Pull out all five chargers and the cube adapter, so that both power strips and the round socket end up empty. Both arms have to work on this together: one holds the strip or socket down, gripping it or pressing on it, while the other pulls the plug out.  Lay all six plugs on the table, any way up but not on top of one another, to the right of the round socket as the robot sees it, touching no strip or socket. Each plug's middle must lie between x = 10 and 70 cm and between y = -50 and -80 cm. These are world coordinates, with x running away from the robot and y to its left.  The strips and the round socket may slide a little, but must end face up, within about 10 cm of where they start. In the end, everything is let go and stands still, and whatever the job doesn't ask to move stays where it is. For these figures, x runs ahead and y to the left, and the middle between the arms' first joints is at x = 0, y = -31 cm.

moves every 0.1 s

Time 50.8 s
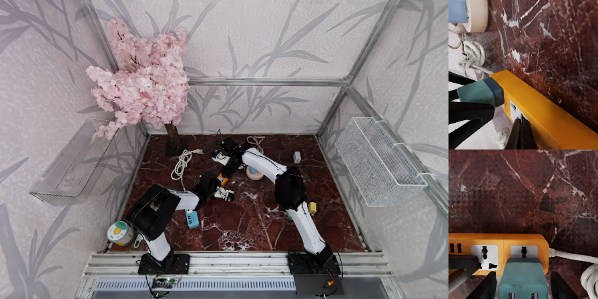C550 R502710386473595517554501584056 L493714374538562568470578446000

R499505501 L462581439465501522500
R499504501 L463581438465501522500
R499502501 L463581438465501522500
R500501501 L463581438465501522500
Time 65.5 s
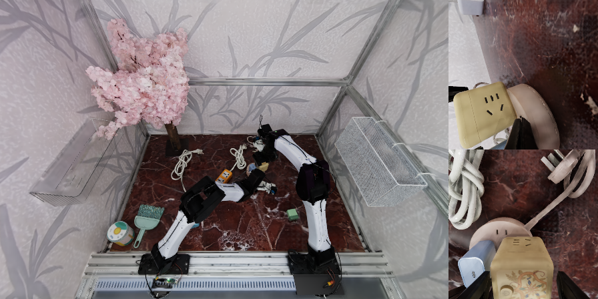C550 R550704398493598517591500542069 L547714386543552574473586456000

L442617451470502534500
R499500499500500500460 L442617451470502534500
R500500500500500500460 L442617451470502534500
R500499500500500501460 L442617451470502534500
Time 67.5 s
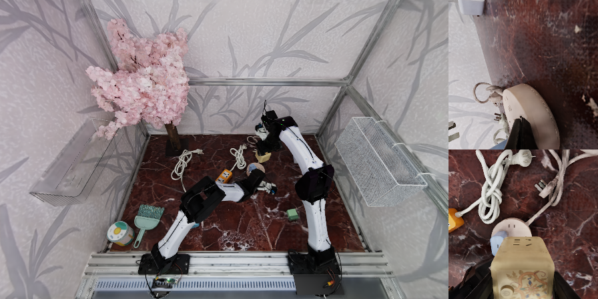C550 R549683399490597523590500543057 L547714386543551574474586456000

R500505501 L441617450469502535500
R500505502 L441618450469502535500
R500503502 L441617450469502534500
R500501502 L441617450469502534500
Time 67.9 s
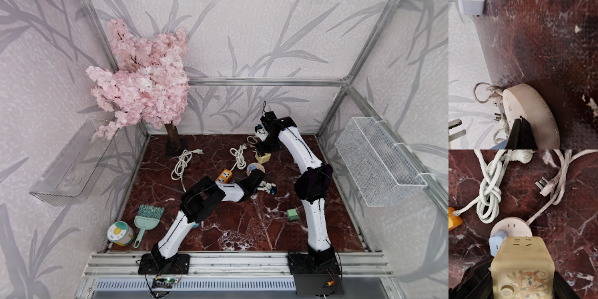C550 R549685399490597522590500543057 L547714386543551574474586456000

R500498502 L441617450469502535500
R500497501 L441617450469502535500
L441617450469502534500
L441617450469502534500
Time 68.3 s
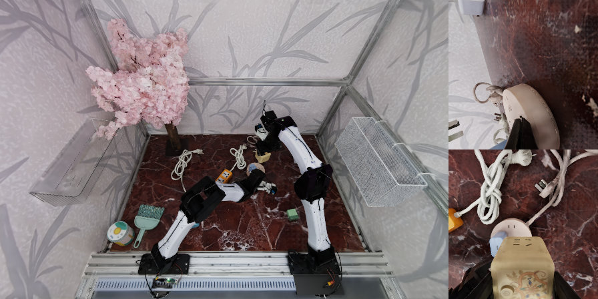C550 R549684400490597522590500543057 L547714386543551574474586456000

L441617450469502535500
L441617450469502535500
R502496514509503502490 L450602459474502530500
R503491528518505504490 L459588468478501525500
R514489525521507504490 L468563480485498518500
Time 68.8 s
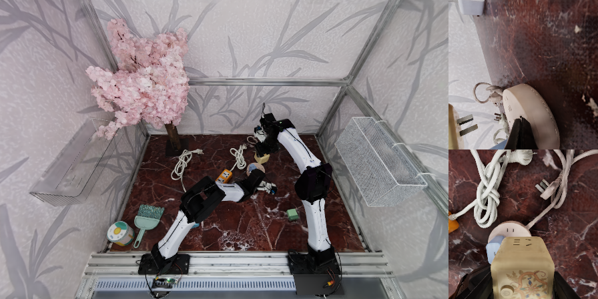C550 R549689401490597523591499542057 L547714386543551574474586456000

R523475521525510504490 L476539492491495512500
R536463517530513505490 L472521502496485509500
R543459516533515505490 L467504510500476505500
R548463514534516505490 L467501508501467506500
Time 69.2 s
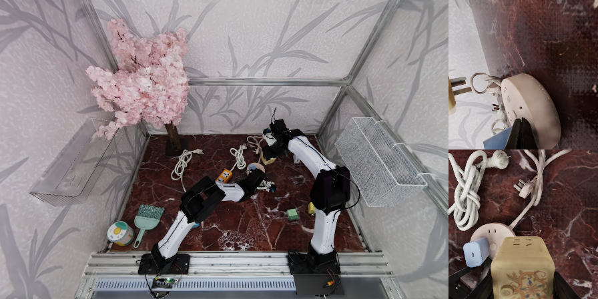C550 R560689400491591539594495533057 L543714388533551579478586454000

R550467515535516505490 L473497504503462505500
R556471513537517505490 L486498501505461504500
R561472510538518505490 L495505497506463504500
R564470507540519504490 L503513499505471503500
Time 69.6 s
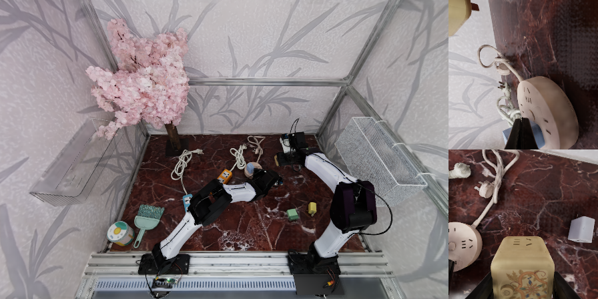C550 R575691396495582557598493519057 L545709390509545589494589455000

R566468506541519504490 L507517502504477502500
R565469505541519503490 L500527501500485505500
R564469504541518503490 L493534498497490507500
R560471503540517502490 L482549490491496513500
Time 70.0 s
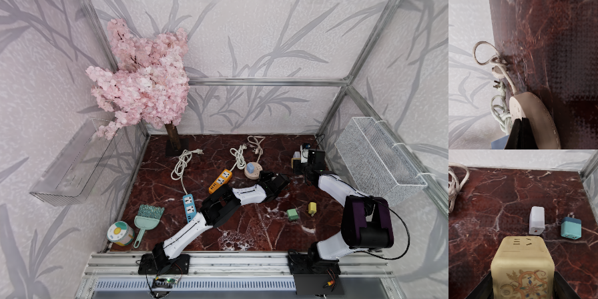C550 R600696391509564576600493494057 L551714391496542591503591458000

R557471502539515501490 L478560484487499516500
R551476500536514500490 L474573478482502520500
R547480499534512499490 L469590472477504524500
R539496498526511499490 L467595470475504525500
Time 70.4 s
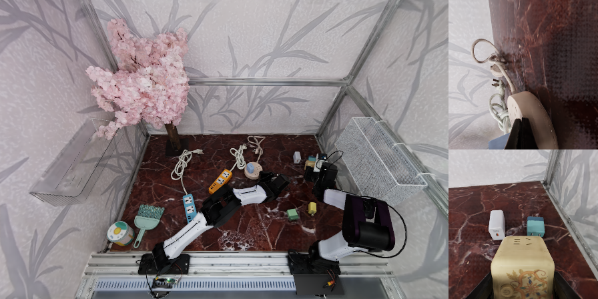C550 R616701387522548585597496477057 L551714391495542591503591458000

R533512495518509500490 L464602467474505527500
R522515495512506501490 L464601467474505527500
R515511496510505501490 L464601467474505526500
R508499500510503500490 L464601467474505526500
